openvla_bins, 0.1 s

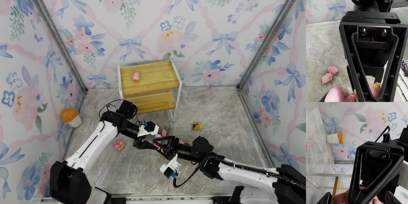R 16 182 694, -96 -19 21, -6 -61 -79, 61. L 16 170 700, 88 43 18, -26 77 -58, 57. Camera 907, -2 -61 -79

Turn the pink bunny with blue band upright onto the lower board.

128 128 128 128 128 128 157 128 128 128 128 128 128 201
